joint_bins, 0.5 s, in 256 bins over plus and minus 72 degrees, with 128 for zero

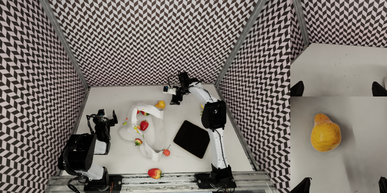R joints 12 137 125 -58 -22 -65, 520 -132 95, 23 40 -89, 96 -22 15, 91. L joints -2 90 13 72 -9 -1, 373 321 142, 99 12 -10, 12 -99 1, 92. Camera -108 65 889, 63 0 -77, -2 -100 -2

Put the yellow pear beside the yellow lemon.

132 133 136 126 128 130 254 128 128 128 128 128 128 255
